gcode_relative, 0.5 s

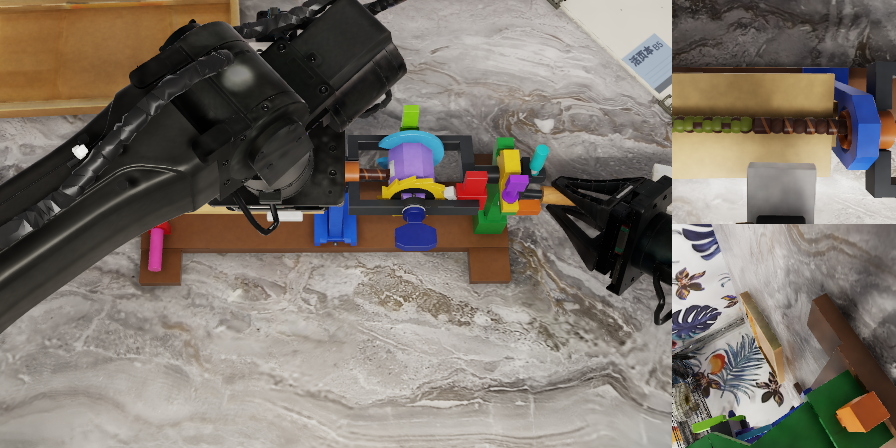R 322 -240 77, 60 71 -37, -52 -1 -86, 24. L 293 23 176, 28 -4 -96, 1 -100 4, 21. Camera -4 -6 834, 36 -2 -93, 1 -100 3

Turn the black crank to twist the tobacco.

T1 G91 G1 X-0.6 Y-1.1 Z-2.5 A-0.2 B0.8 C0.0 S36.2
T2 G91 G1 X0.0 Y0.0 Z0.0 A0.0 B0.0 C0.0 S0.0
